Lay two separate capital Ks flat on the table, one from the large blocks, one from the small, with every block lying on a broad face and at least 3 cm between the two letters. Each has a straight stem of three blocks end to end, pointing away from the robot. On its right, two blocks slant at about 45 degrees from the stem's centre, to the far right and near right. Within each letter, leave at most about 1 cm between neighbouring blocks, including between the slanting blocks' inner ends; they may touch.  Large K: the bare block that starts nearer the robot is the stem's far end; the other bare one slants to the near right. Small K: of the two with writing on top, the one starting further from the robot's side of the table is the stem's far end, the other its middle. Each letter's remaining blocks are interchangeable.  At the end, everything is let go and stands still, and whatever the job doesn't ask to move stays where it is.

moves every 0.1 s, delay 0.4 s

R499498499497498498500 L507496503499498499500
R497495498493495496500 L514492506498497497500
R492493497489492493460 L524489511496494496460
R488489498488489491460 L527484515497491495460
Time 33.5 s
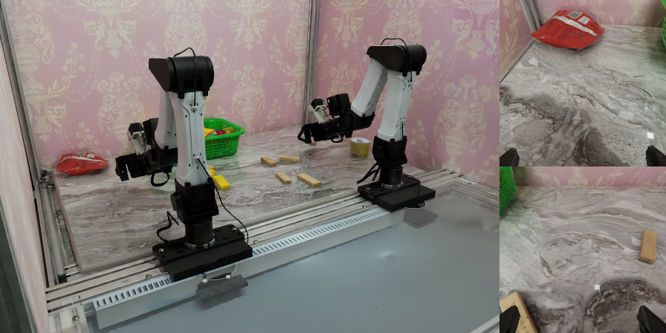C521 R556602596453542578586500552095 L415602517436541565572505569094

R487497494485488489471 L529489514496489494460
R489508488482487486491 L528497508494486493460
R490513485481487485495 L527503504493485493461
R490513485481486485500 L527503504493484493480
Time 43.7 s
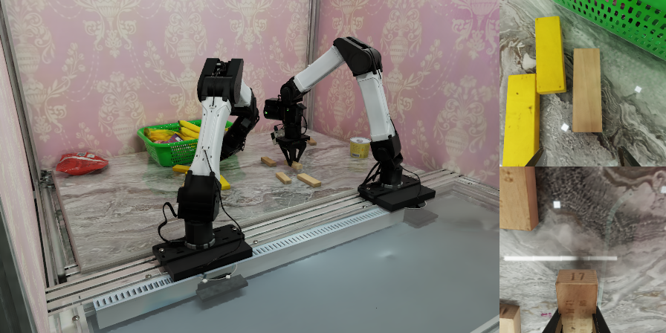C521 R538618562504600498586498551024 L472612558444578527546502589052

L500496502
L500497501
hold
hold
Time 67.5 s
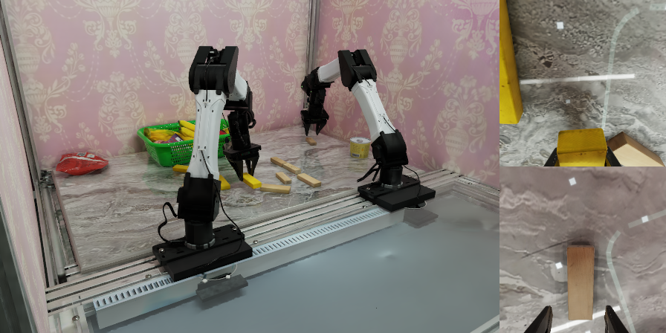C521 R566615639497596527599499516043 L498615526513599493587492549029

R498511497 L502512506
R499510495 L502510505
R499510494497499500500 L502507505
R499511494497499500500 L500506500
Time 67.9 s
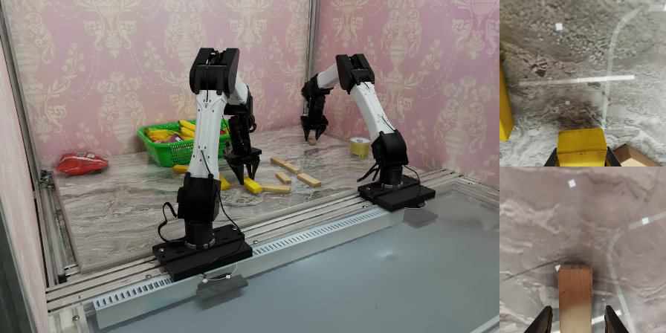C521 R566620642497596528599499515043 L499618526513599494587492549029

R499510494497500500500 L500507498
R499509494497500500500 L500507498497500501490
R499506495 L500507498497500501490
R499503497498500500468 L499507498497500501521
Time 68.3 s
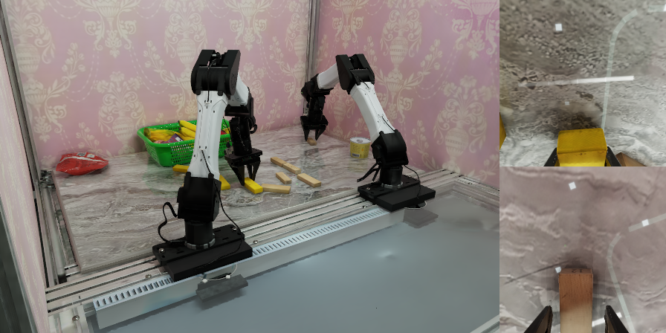C521 R566620642496596529599499516043 L499619528513599494587492549029

R499501498499500500468 L499504498498500501521
R499500499499500500484 L499502499499500501515
R499500498499500500489
R500500499499500500489
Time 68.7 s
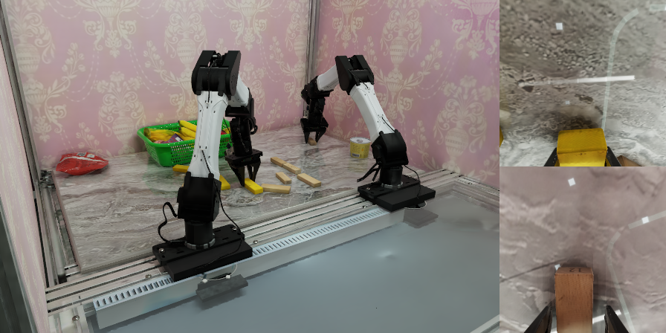C521 R566622641497596527599499516036 L499620528513599493587493549032

R500500499499500500489
R501480496 L499481501
R501460494 L498460502
R498456488501502501490 L495458505503498501500
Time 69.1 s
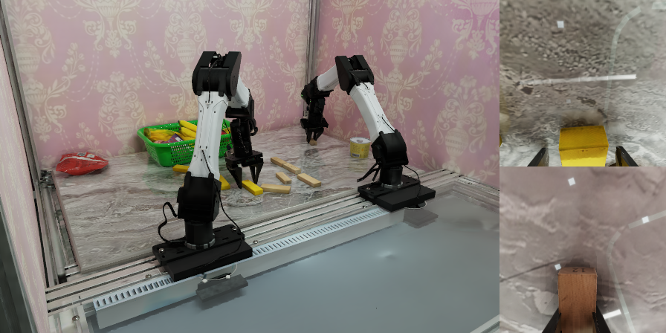C521 R566622641497596527599499516024 L499621527512599491587493549049

R495455485503503501490 L490464505506495502500
R491457476504506501490 L482473505509491505500
R486460469505507502490 L476476510513488507500
R483466464505508502490 L471481514515486509500
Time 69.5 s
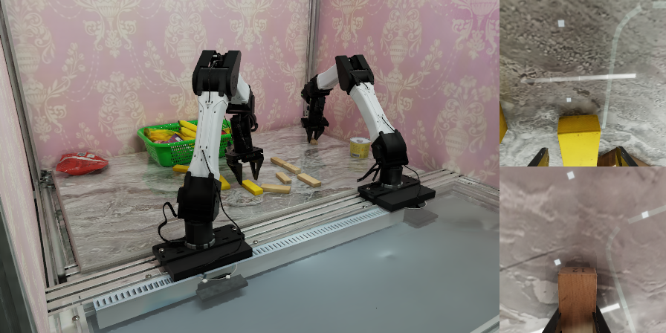C521 R567621639498597523599498516024 L500617529512599491587494549049

R484470465506509501490 L467484519517485510500
R485472469508510501490 L466487523518484510500
R486474471509511502490 L466489525518484511500
R486476471509511502490 L465489525518484511500
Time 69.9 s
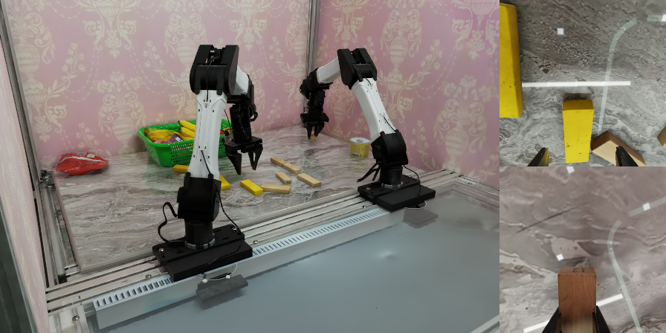C521 R564615630499598520599499512024 L498610530509600498584493554049

R486477472509511502490 L465488526519484512500
R485478473509511502490 L464488526519484512500
R485480471509512502490 L464487526519484513500
R486482470509512502490 L464487527519484513500
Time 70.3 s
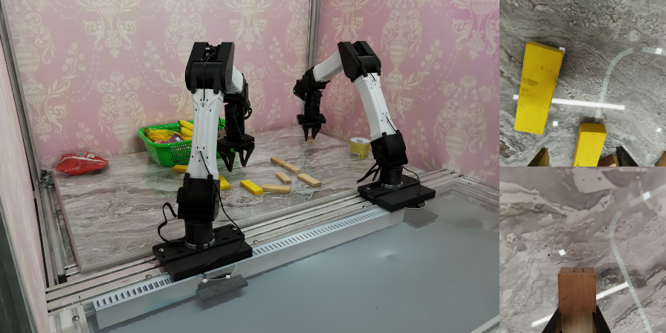C521 R560613615501598518600497506024 L490609534500600509576494565049

R487483470509512502490 L463488526519483514500
R487485470508512503490 L462489525518483515500
R487486471508512503490 L462490525517483515500
R487489470508512503490 L461493524516483516500
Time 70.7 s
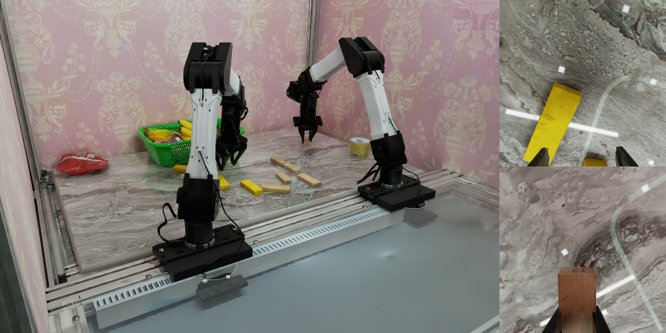C521 R555612603504598519600497498024 L482610539488597519567494574049

R488490472508512503490 L462497522514483515500
R492489482508510503490 L469500517511486513500
R494490488508510503490 L472499515510488512500
R495490492508509503490 L475496515510489511500
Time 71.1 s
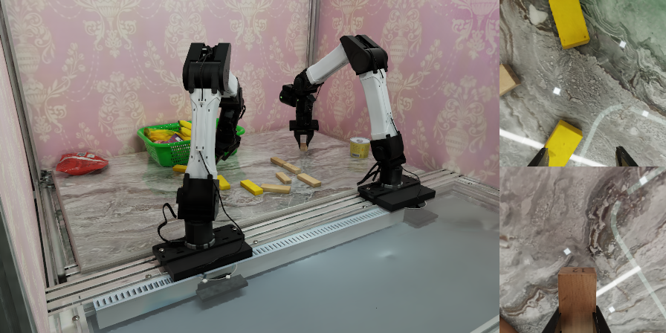C521 R550612590506598519599496490024 L474608545473592529557491581049

R494491490508508502490 L475495515510490510500
R494491491507506502490 L477495514509491509500
R496489495507505503490 L479493513508492508500
R498490499507505503490 L482492513508493508500
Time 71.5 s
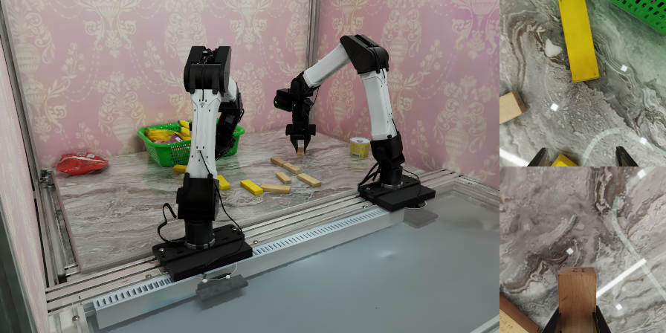C521 R547614582507598520598496483024 L468610549461587531549491587049

R499492501507504503490 L483493512508494507500
R498493502507504502490 L483494511507494507500
R498495502507503502490 L483495510507494507500
R498495502506503502490 L483496510506493507500
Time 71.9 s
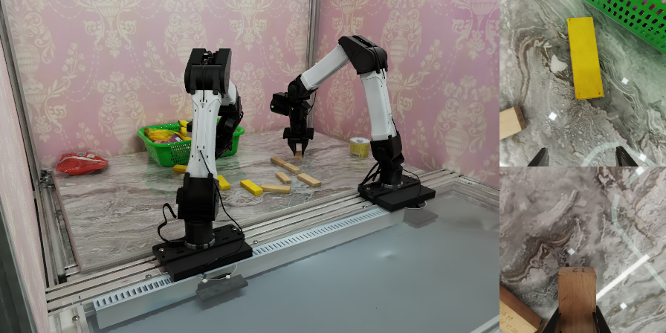C521 R545616577509598520598496479024 L464611551454583532544490589049

R500496502506502502490 L484494509506494506500
R500494503506502501490 L486493509506495505500
R500493504505501501490 L487492507505496505500
R499491504505501501490 L488492507505497504500
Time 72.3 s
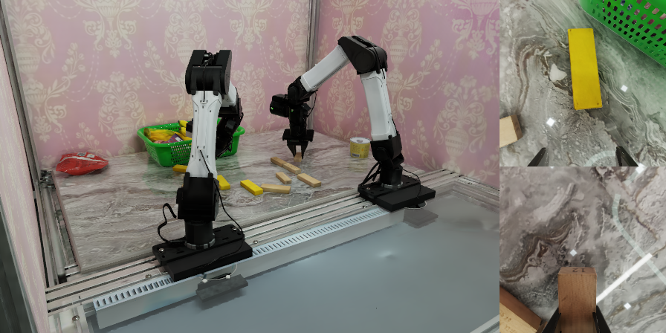C521 R545617576508597521597497476024 L463611552450581532541490590049

R500491504505501501490 L489493506505497504500
R500491504505501501490 L489493506505498504500
R500491504505501501490 L491494504504498504500
R500492503504500501490 L494496502502499503500
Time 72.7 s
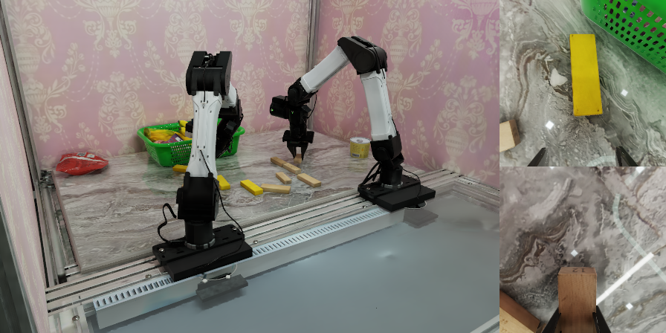C521 R545618576508597521597497475024 L462611553448579532540489591049

R499493502503500501490 L498498500
R500497501
hold
hold
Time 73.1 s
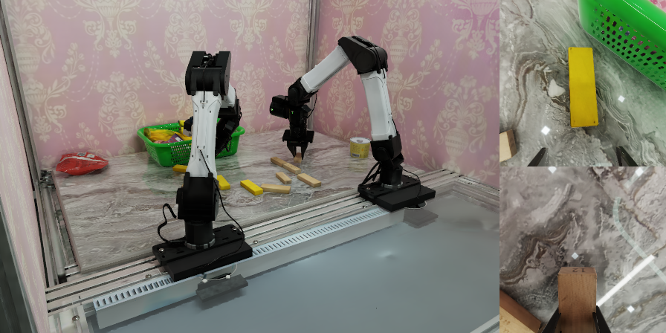C521 R545617576509597524597498474024 L459610555445577534538487592049

hold
L501501498
L501501498
L501501498
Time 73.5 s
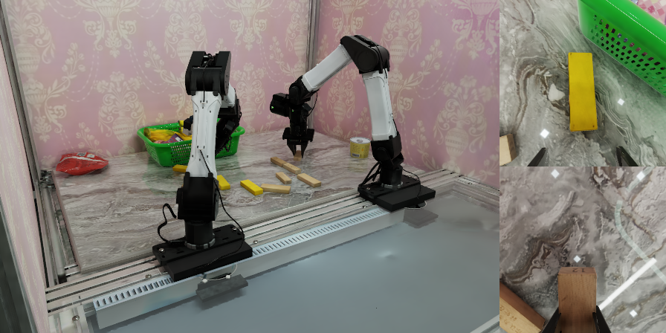C521 R545616577508596526597499474024 L459610555444576534538486592049

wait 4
L492509508501498499500
L484519516501496499500
L485520517502496499500
R500507501 L484522517501497499500
R500514502499501500490 L487519515
R499519500 L490514515
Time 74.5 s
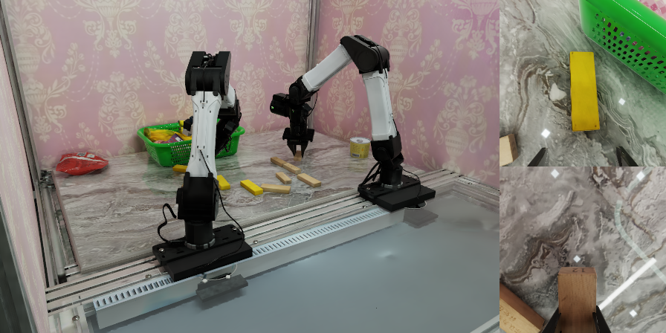C521 R545616577508596526597499474024 L458611555444576533537487592049

R497521498 L491512513
R498522497 L495508511
R498519496 L499505509
R499515497 L501505508
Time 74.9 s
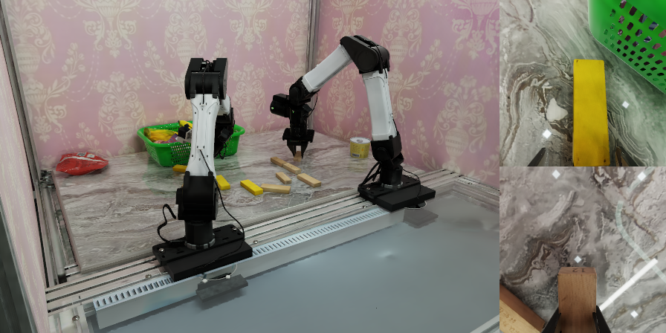C521 R545616577507596527597500474024 L453618557442576530534489593049

R499512497 L501506506
R500511497 L501506506
R501511497498500498490 L501506505
R501511496498499498490 L501505505
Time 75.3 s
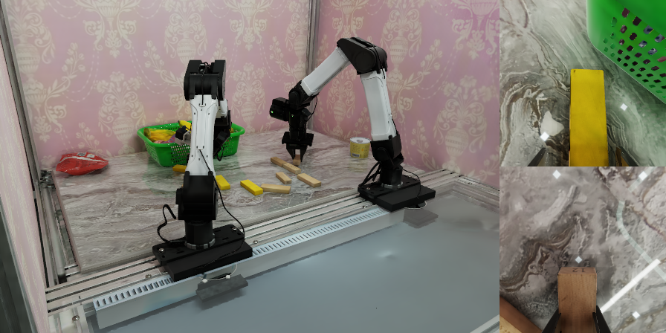C521 R544620577507596527596501473024 L451619559442575531534487593049

R502511496497499498490 L501501504
R502509497498500498521 L500500504501500499468
R501505498498500499521 L500500502500500500468
R500502499499500500515 L500500501500500500483
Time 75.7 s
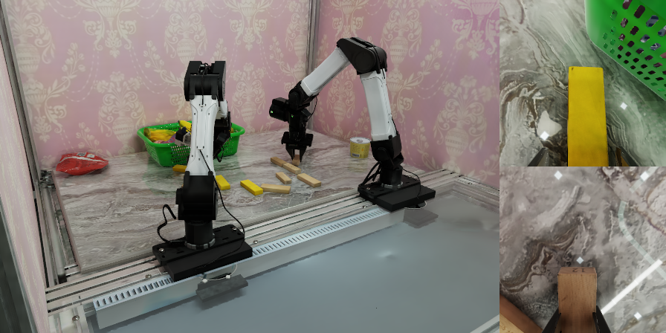C521 R543620577506596527596501473024 L451620559443576531534487593049

L500500499499500500488
L500500499499500500488
L500500499499500500488
R499480496 L514481491
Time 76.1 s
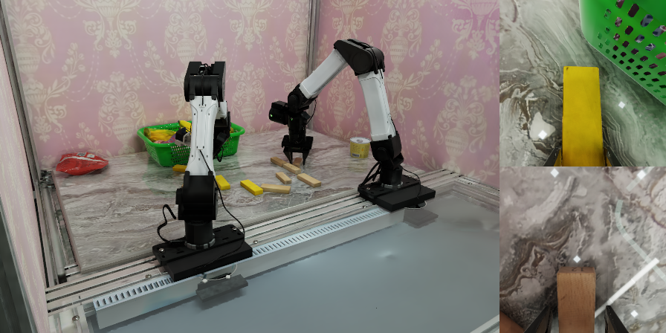C521 R544622576508596526596499474043 L451620560444576532534486593030

R498460493 L528463483
R496457492499498500500 L531460477500501500490
R494458494500496503500 L532459478502503501490
R496469490499495502500 L527465475504505501490
R498478486497493501500 L523477469502505502490
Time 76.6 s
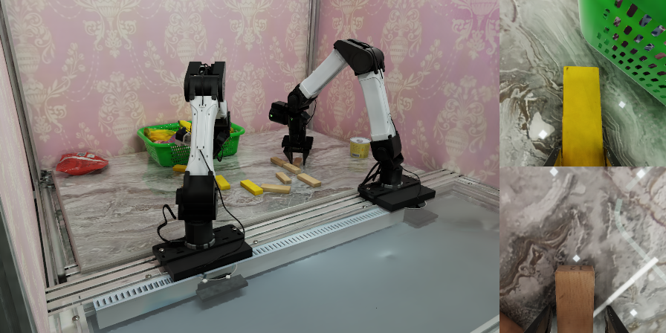C521 R544622576509597524596498474044 L452620559444577531534487593030

R495481483496491501500 L524484465501506502490
R491480484497490502500 L528483469503508501490
R489479485497490503500 L528481471504508501490
R489479485497490504500 L527480473506508501490
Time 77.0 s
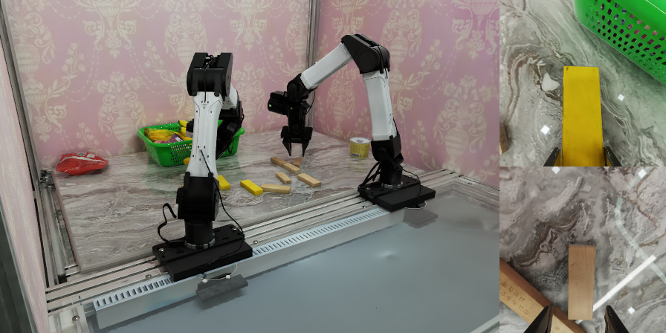C521 R543613573508597524597498476044 L462612554447578534540487591030

R489481484497490504500 L527481474506508500490
R490482484498490503500 L527484473505508500490
R489483483498490503500 L527486473505508500490
R489484483497490503500 L527487472505508500490
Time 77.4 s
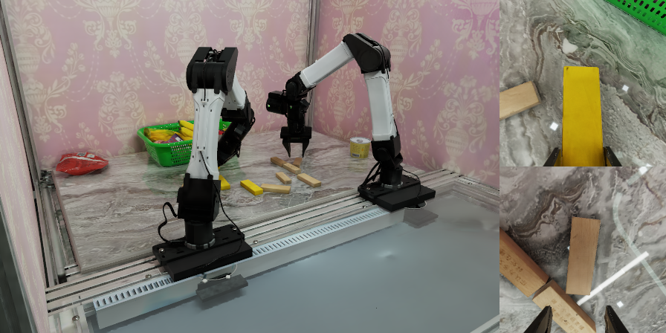C521 R541612568507598519599496485044 L471611543450578536548491587030

R489484484497490503500 L527488470505507500490
R489484485497491503500 L526489471505507500490
R489485484497490504500 L525489471505507500490
R489486484497490503500 L522491469505506501490
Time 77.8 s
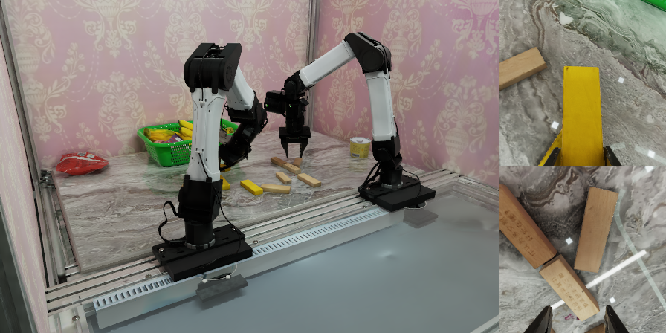C521 R539611562505599515600496494044 L480609534454578542558490581030

R490487483497490503500 L522491468504506501490
R490487483497490503500 L521492468504506501490
R489488483497490503500 L520493468504506501490
R489488483497490503500 L518494467504506502490
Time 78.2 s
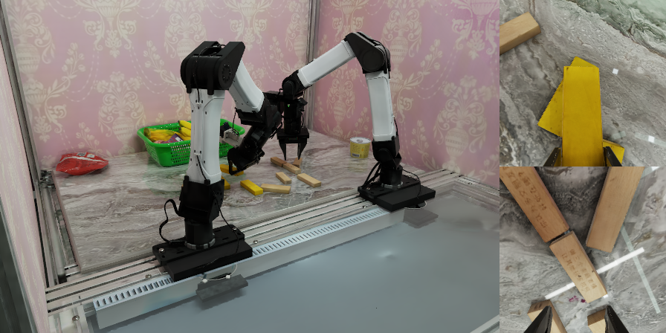C521 R536611557503599511600496503044 L491608525461579548567489574030

R489489484497490503500 L518496466504506502490
R489490484497491502500 L517496467504506502490
R489492484496491502500 L516498467503505501490
R489493484496491501500 L514498470503505501490
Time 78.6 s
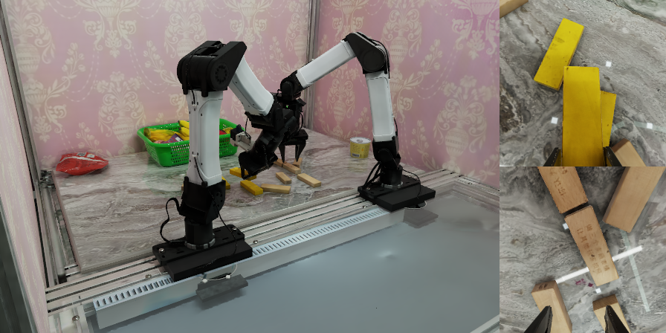C521 R534611551502600508599497512044 L500608516467578552574487566030

R492495488497493501500 L507497478504502501490
R494497490497493500500 L504498481504501502490
R496498491497494500500 L501498484504501502490
R496499492498494499500 L501499484504501502490
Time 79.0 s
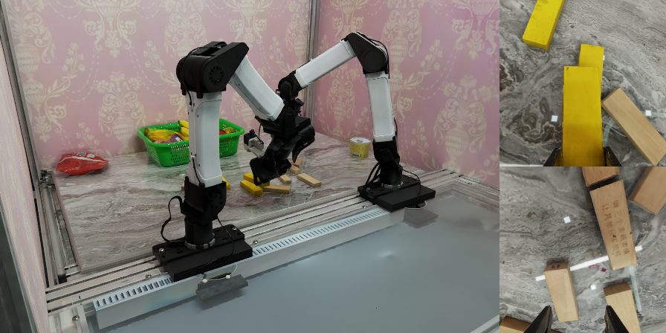C521 R531610546501600505598498520044 L510609506473578556581487557030

R495498492498495500500 L499501485503501502490
R496497494498496500500 L497500489503500502490
R496497496498496500500 L495502492503500503490
R496497497499496500500 L493504493503501503490
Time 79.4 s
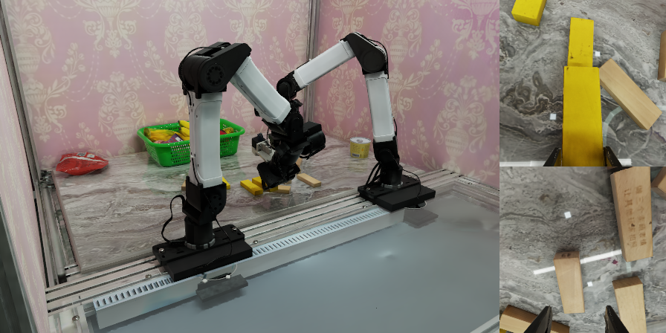C521 R530610543500600502597499526044 L515610501477578558584486553030

R496498497499496500500 L493506494503501503490
R496498497499496500500 L494507494503501503490
R496498497498496501500 L497506496503501503490
R496497498499497501500 L496504497503501502490
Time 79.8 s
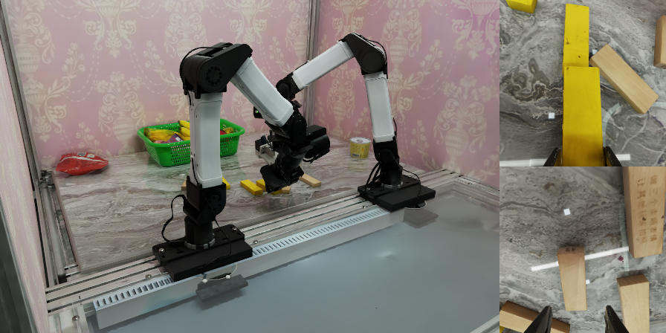C521 R530611541501600501596499529044 L517611498479578559585485551030

R496497499 L495502498503500502490
R496496499 L493500498503500502490
R496496499 L494499498503500502490
R497496499 L493499498503500503490
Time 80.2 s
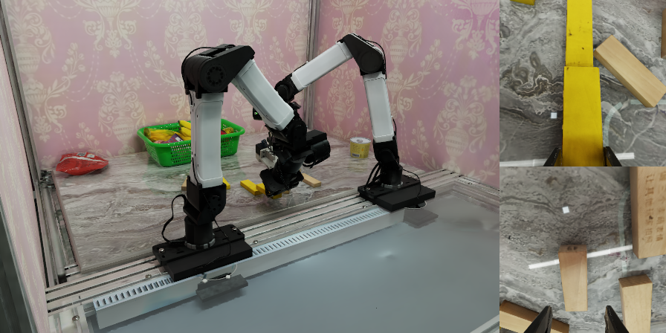C521 R529612541502600500595498531044 L517613496479578559586486550030

R497496500 L493498498503500503490
R497496500 L494498498503500502490
R497497500 L496497499
R498498500 L498497500
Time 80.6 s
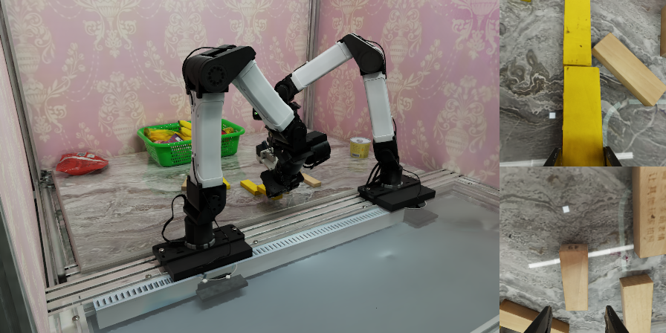C521 R529612540502600500595498531044 L517614496479578559586485549030

L500496501
L501496501
L501498501
hold
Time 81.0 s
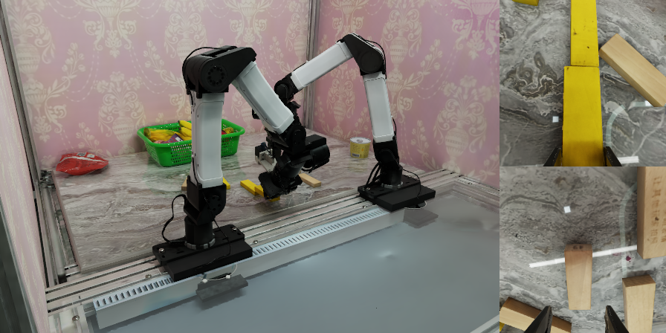C521 R528611541501600500595500532044 L516615496477576560586487549030

hold
hold
L500508500499499500490
L500515500
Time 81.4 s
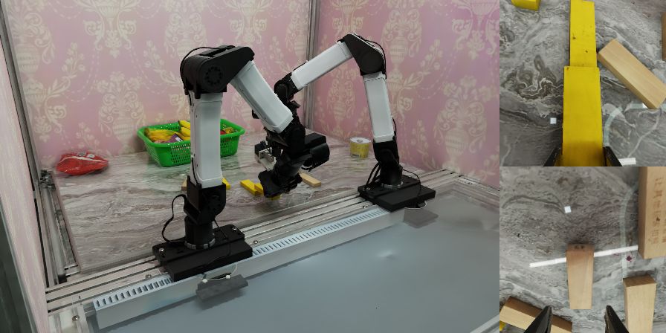C521 R528611540500600500595500533044 L516613496478576561586486549030

R499511501 L499520499
R497522503500501502500 L499523499
R498528502 L500520500
R501531501500501500500 L502516501
R502524501 L503509504
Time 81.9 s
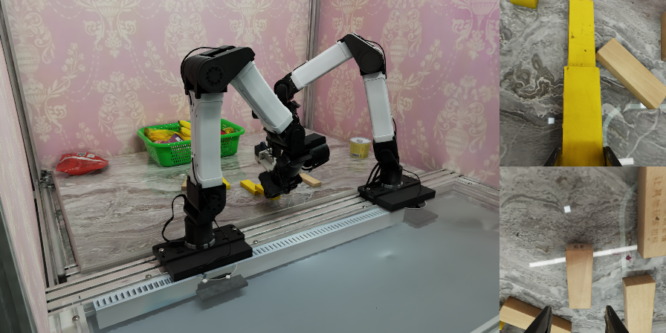C521 R528611540501600500595500533044 L516615496478576562586485549030

R501518502500501500500 L503505507
R502512502 L501504506
R503509501 L502504504
R504507501 L502503504
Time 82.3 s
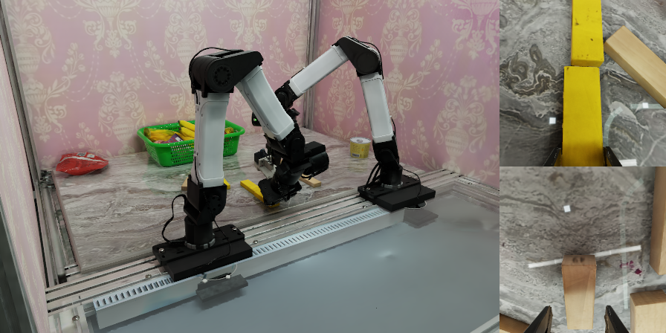C521 R528618540501600499595499533044 L516619496478576561586485549030

R505507501 L502503503
R505507501 L502504503
R505507500 L502503503
R504505500500501499468 L502503502499500501521
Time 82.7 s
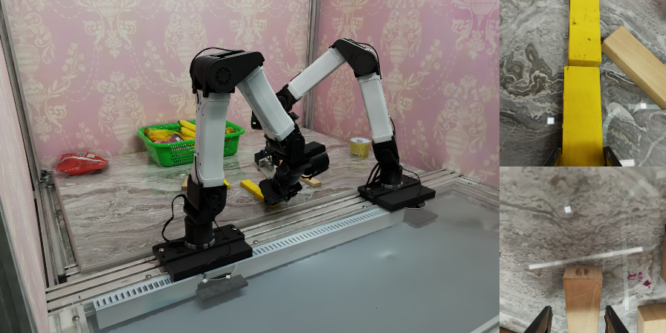C521 R527620541500600499595500533044 L516619497478576562585484549030

R502503501500501499468 L502501501499500501521
R500501501500501500483 L501501500499500500515
R500501501500501500489
R500501501500500500489 L498501499
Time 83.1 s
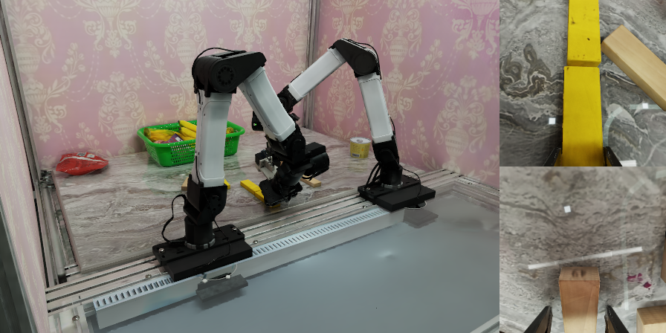C521 R528621540501600499594500533036 L516620497478576561586485550032

R500501500500500500489 L498502498
R500481499 L504482490
R500461498 L510461481499501500500
R502456500500495500490 L504457487499501500500
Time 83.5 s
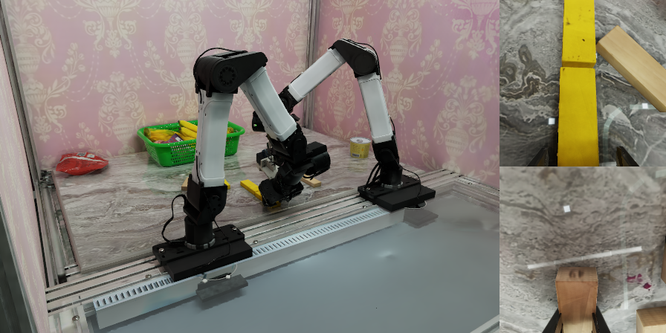C521 R528621540501600499594499533024 L517620498478576561586485549049

R504456503501490502490 L495460495499502499500
R513464507501484502490 L475478505496501502500
R521471510500480500490 L466488513494502504500
R524476514500477500490 L466494517494504504500
R526480514501475500490 L468498517494507504500
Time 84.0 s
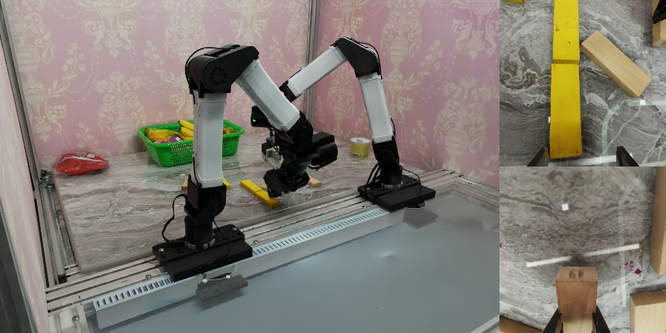C521 R528616540502600499594499534024 L521611496480576562587484547049

R527484513501473501490 L473500519494508502500
R527487512501472501490 L476499522495509501500
R526489514501472501490 L479499524496510500500
R525491514501472501490 L480500524496510499500
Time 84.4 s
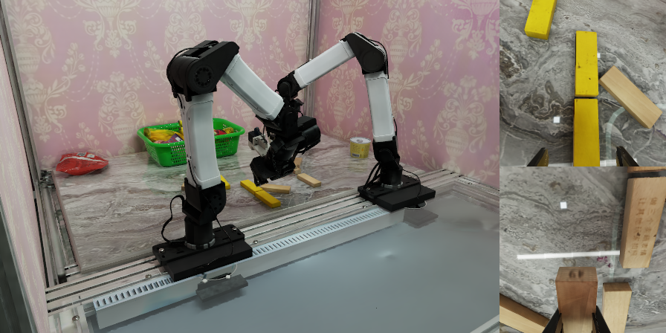C521 R533610544502600499588499548024 L510606501476578558586489550049

R525493514501472501490 L481501525497510499500
R524494514501472502490 L481500526497510499500
R522496514502471503490 L482501527498510499500
R519497514502472503490 L484502527498510499500
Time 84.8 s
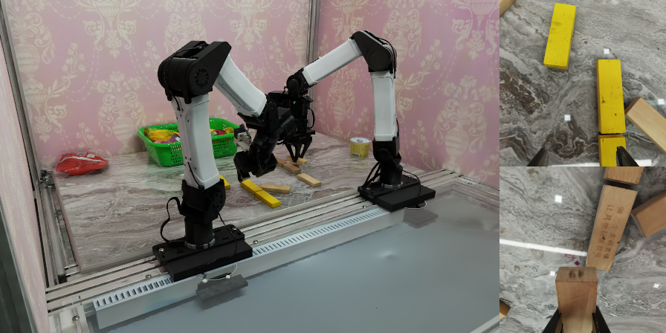C521 R541609549502600498575499567024 L498606508474581553587496549049

R511496510502478504490 L493501523499509498500
R507497509503480504490 L498498523501509498500
R505498508503483504490 L499496523502508497500
R505499507503484503490 L498496523503506497500
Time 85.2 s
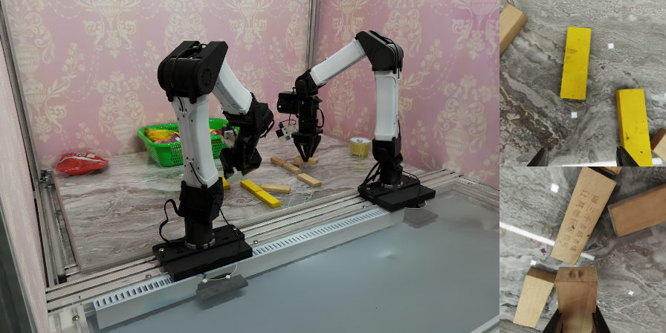C521 R550611554504600497557500582024 L488608515475583549589500545049

R504498507503487503490 L497496521503505497500
R502496506503489503490 L501496518503504498500
R501496505503491503490 L503496517503504498500
R500497504503492503490 L503496517504503497500
